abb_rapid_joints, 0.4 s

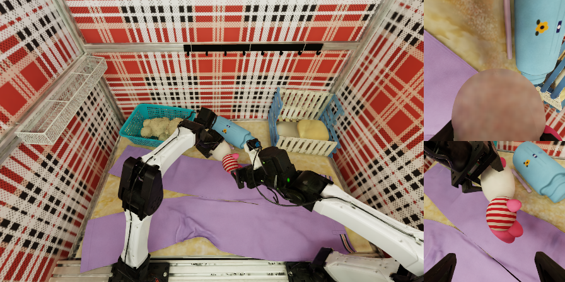R joints 42 73 60 -28 6 17, 294 -64 220, 63 43 -65, 44 -88 -16, 89. L joints -27 121 109 -48 11 -70, 456 35 142, 33 -40 -85, 55 -65 52, 61. Camera -50 55 797, 64 0 -77, -1 -100 0
T_ROB_R: MoveAbsJ [42.2,72.9,60.2,-28.1,5.7,16.9], vmax, fine, tool0;
T_ROB_R: g_MoveTo 88.8;
T_ROB_L: MoveAbsJ [-27.4,121.4,108.6,-47.6,10.9,-69.9], vmax, fine, tool0;
T_ROB_L: g_MoveTo 60.5;

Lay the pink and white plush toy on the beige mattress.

T_ROB_R: MoveAbsJ [41.9,72.9,60.2,-28.2,5.7,16.8], vmax, fine, tool0;
T_ROB_R: g_MoveTo 89.0;
T_ROB_L: MoveAbsJ [-27.4,121.5,108.7,-48.1,11.0,-69.8], vmax, fine, tool0;
T_ROB_L: g_MoveTo 19.4;
